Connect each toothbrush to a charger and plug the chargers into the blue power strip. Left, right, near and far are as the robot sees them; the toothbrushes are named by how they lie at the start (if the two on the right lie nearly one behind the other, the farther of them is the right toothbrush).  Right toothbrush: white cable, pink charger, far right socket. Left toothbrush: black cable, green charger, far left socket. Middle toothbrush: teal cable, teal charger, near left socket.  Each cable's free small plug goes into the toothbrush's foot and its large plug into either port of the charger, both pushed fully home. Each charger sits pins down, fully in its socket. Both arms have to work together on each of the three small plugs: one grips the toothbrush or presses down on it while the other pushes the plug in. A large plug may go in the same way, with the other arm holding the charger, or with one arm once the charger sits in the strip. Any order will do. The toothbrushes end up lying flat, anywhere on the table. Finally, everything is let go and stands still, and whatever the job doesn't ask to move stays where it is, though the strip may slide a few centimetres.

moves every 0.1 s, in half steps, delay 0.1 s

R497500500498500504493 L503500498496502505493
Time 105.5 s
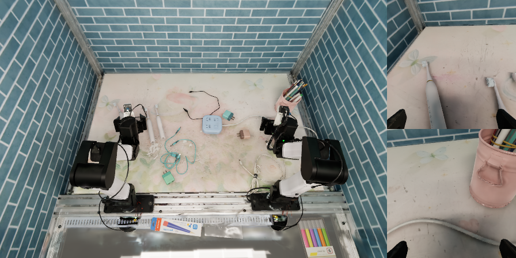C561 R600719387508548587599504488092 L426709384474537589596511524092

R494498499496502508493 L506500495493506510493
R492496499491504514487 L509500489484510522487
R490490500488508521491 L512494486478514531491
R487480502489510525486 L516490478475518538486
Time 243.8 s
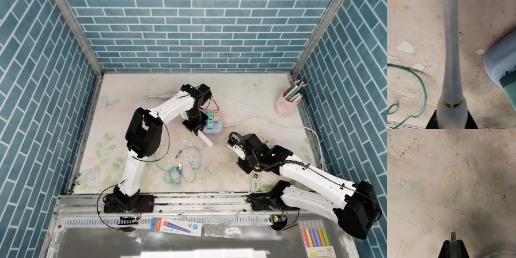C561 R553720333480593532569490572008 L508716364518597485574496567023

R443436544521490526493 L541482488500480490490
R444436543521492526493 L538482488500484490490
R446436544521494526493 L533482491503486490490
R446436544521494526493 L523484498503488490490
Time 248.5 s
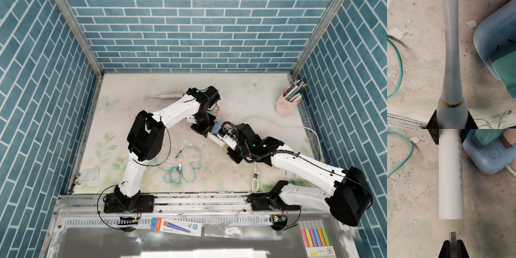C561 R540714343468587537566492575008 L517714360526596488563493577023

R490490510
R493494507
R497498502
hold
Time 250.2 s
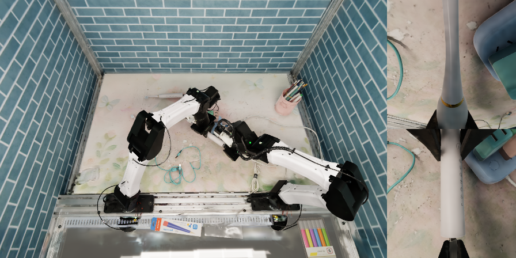C561 R536713345467587537565492575008 L517714360525596488563493577023

R488492511505500504493 L509496491498500497490
R485484513507500507493 L514494485495502494490
R478478518510498510493 L520492480494504492490
R472472523512498513493 L526490474492504489490
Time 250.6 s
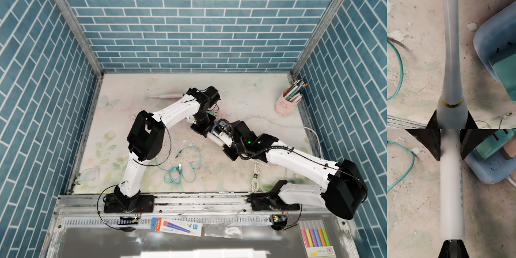C561 R536713346468587537565492575008 L517714360525596489563493577023

R474472521512498513493 L526490474492504489490
R474472521512498513493 L526490474492504489490
R475474520511498512493 L526490474492504489490
R478476518511498512493 L522490476493504490490
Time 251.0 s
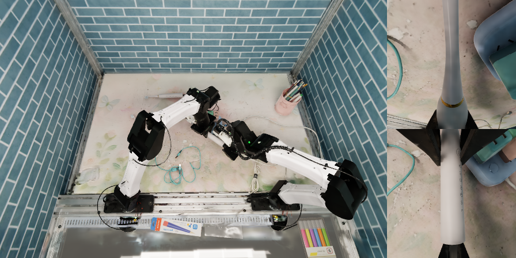C561 R535713346467586538565492575008 L517714360526596488563493577023

R482480516509498509493 L516492484494502492490
R487484512507498507493 L510494490495502494490
R490488510505500506493 L505494494496500495490
R490488510505500506493 L505494494
R495492506502500503493 L502496499499500498490
R499496506 L497498502502498499490
R504500502500502500493 L494498505
R504500502 L494498505
L494498505
L492498506
L492498506
L492498506
L492498506
L492498506
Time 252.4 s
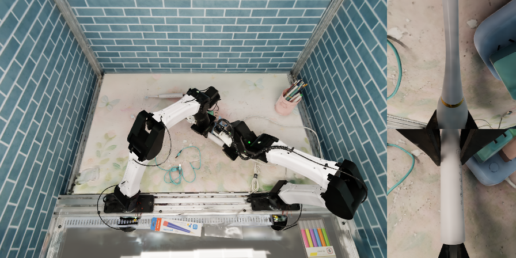C561 R535713346468587538565492575008 L518714360526596488563493577023

L492496506
L492496506
L493496507
L492496506
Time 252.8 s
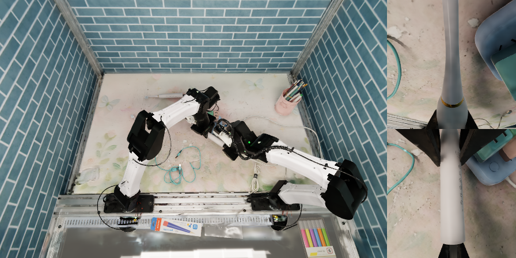C561 R536713346468587538565492575008 L518714360527595487563493577023

L492494506
L494494505
L495496504
L495496504
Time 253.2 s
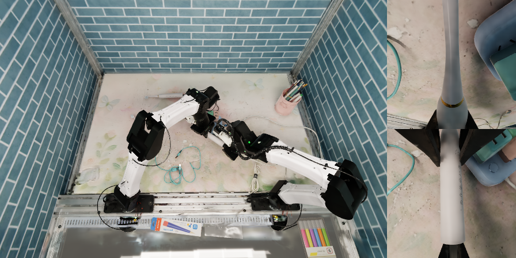C561 R535713346467586538565492575008 L517714360527595488563492578023

L497498502
hold
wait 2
R502502499499500498518
R502502499499500498518
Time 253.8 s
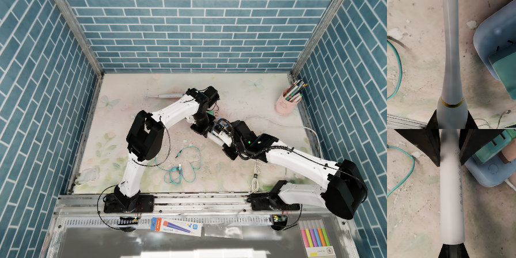C561 R535713346467586539566492575009 L517714360527596488563492578023

R502500499499500498514
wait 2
R503502498
R503502498
R503502498
R503490493
R500476490499498498500
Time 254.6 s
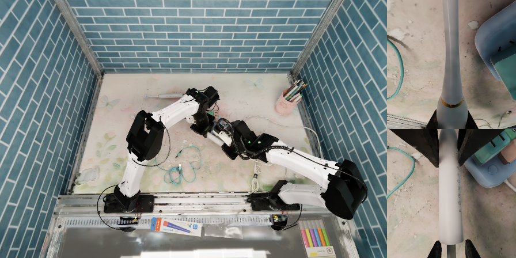C561 R535712347467586539566492575024 L517714360526596488563492578023

R502462486
R506452484
R510454480
R512458476
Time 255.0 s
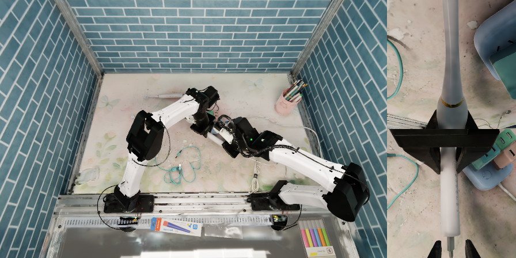C561 R535705346466585540566492575024 L517714360527596488563492578023

R529478482495504496500 L508498497501500502490
R541494488494506499500 L513496493
R564518496492510503500 L523490488501498504490
R578532503490510507500 L530488483501494504490
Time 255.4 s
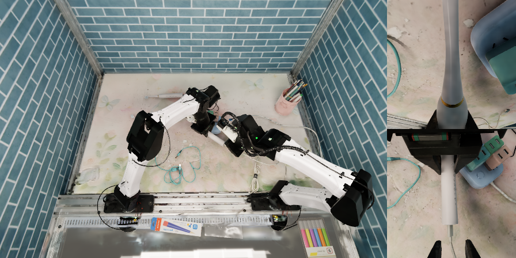C561 R538699346465584541568492573024 L518712360527596490563491577023

R568542495489504505500 L526494484499494506490
R560544494489500505500 L523504484496492508490
R557544494491496509500 L521510485494492509490
R566546497491496509500 L524514485495490511490
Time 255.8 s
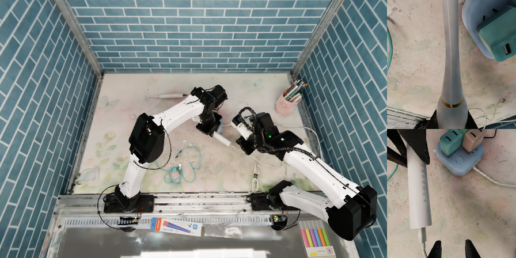C561 R551702348466585542575498566024 L524707358528596492562488577023

R569544500494496509505 L527530483495492511490
R562540500495492511505 L528542480494492512490
R559542500497492512500 L527548483494490512490
R558542498496490515500 L528556487494490512490
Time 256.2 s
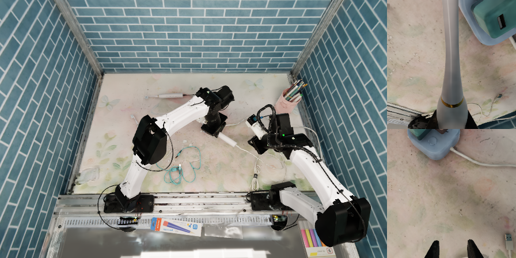C561 R566708350467585541581503559028 L529705355527596494561488579023

R556544499496490515500 L529562489495490511490
R554544500496490515500 L532566489497490510490
R553542501496488515500 L533576491497490510490
R553542501496490515500 L537580493499490508490
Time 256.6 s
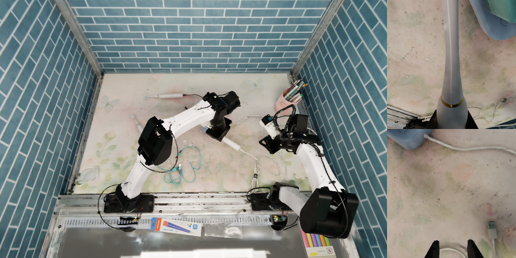C561 R579713352464584541584509554028 L533709352524597494559490580023

R553538501497490517500 L537584493500492507490
R552528507502492516500 L535584494500492507490
R548518512503492515500 L531580495499492506490
R537516510503492515500 L525578497499490506490
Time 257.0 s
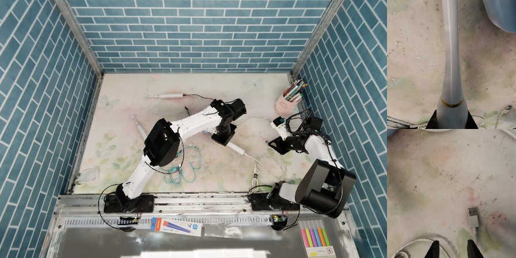C561 R591720353461584538585517550028 L539716350523597495557491581023

R518510504504492512500 L514566499499492506490
R507512500504492512500 L509568499497494507490
R502514499501494512500 L503574498497494510490
R504516499499496513500 L499582496497496510490
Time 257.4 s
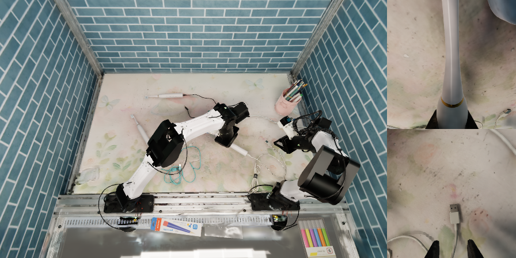C561 R598722355459582539584519550028 L542719351524597497555489583023

R499514498501496512500 L495578494495496511490
R493512497503496510500 L495570494496498508490
R488514497501494509500 L496562495496498508490
R484520494501496509500 L495562496496498508490
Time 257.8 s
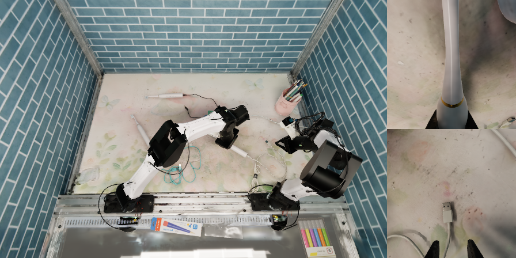C561 R600723356458582539584520550028 L543724350524597498555489583023

R483524493500496510500 L494564495496498508490
R482528488500496510500 L491568494494498509490
R479526485497496512500 L490566493494498509490
R478522484495496511500 L491560494494498509490
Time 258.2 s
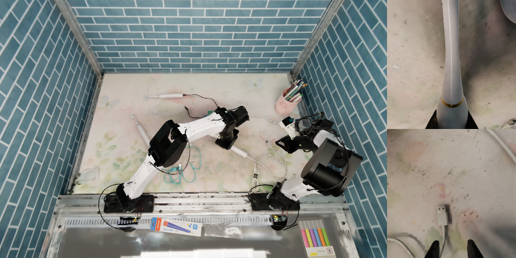C561 R601725357458581540584519550028 L543725351524597498554488583023

R478516484497496510500 L491554494494498509490
R478514484497496510500 L491552494496498508490
R477514482495496511500 L491552494496498508490
R477514482495496511500 L491550494496498508490
